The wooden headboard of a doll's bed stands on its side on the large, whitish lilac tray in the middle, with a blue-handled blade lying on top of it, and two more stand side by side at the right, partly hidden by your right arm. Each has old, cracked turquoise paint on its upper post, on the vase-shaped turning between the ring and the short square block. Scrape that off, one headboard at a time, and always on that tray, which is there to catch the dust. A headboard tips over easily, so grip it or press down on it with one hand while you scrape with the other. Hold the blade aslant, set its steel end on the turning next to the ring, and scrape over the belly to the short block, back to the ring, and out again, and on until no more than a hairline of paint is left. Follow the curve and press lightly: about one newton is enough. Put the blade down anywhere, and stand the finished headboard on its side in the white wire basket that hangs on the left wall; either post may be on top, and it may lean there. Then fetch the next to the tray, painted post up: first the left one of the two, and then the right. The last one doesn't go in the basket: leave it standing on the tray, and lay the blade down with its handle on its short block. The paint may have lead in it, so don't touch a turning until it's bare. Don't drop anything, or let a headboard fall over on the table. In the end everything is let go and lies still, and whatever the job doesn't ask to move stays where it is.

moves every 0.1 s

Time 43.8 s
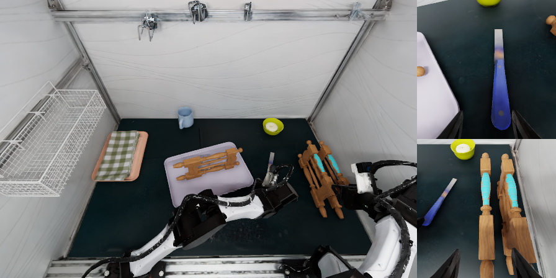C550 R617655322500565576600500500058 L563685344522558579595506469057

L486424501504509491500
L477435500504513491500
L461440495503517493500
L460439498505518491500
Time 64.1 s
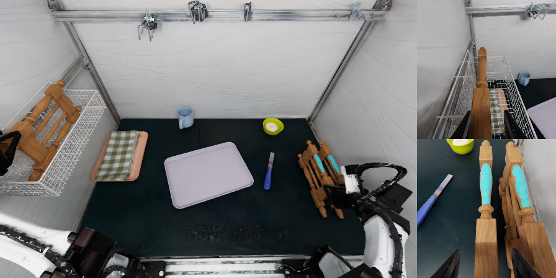C550 R617666327500564577600499501058 L385581320501519598600505498037

R503511503 L495487497502499503500
R502511502 L494489498502498502500
R501511502 L493489497502498502500
R501510501 L493490498501498503500
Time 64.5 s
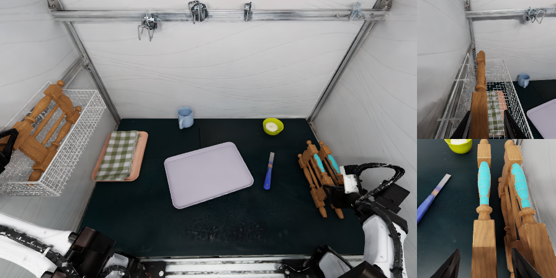C550 R618667328500564577600499501058 L386579319501518598600505498037

R500509501 L493491498501498504500
R500508500 L493493498501499503500
R500507500 L493497499
R500507499 L492497499
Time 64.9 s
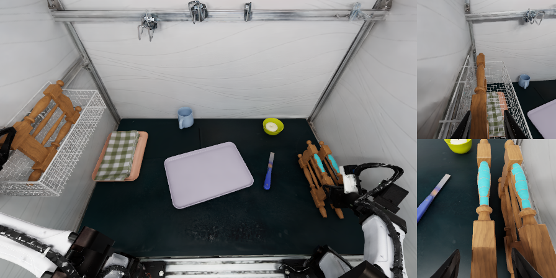C550 R618668328501564577600498500058 L386578319501517599600506497037

R500507499 L492497499
R500506499 L494497499
R500503500 L496498499
L498498499
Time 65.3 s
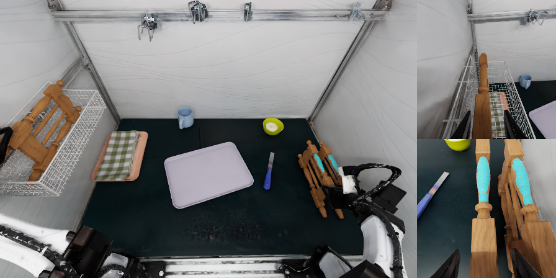C550 R618669328501565576600499499058 L384577319500517599600507498037

L498498500
hold
hold
hold
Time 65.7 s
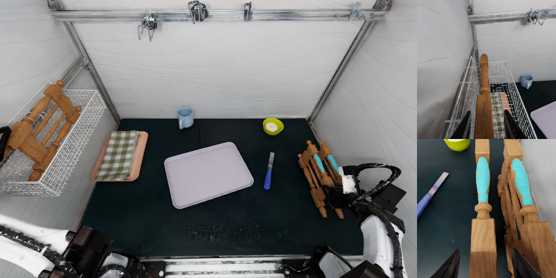C550 R618669328501565576600499499058 L384577319500517599600508499037

hold
hold
R500501499500499500460 L508500501500500500520
R500501499500499500460 L516500502500501501520
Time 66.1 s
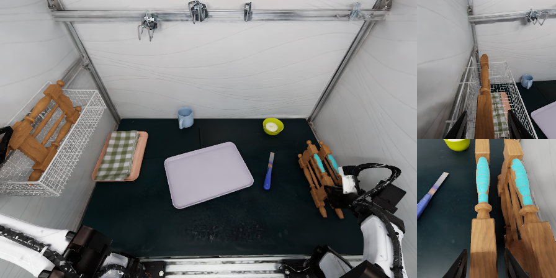C550 R618669328501565576600499499034 L384577319500517599600508499051

R500501500500499500460 L528500503500503502511
R499500500500499500475 L538499503500503502500
R499500500500499500475 L545499504501504502500
R499500500500499500475 L547500504501503502500
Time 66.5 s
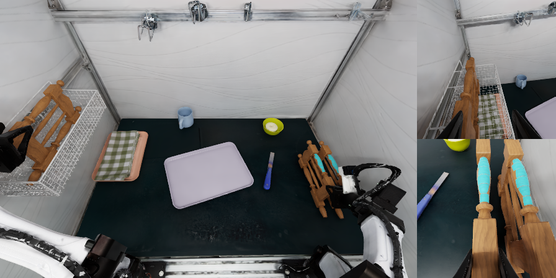C550 R618669328501565576600499499026 L396576320505515599599512493057

R499500500 L545501505501503502500
L542500505500502502500
R498486500502499501490 L540501505500502501500
R497472500504500501490 L538502506500501501500
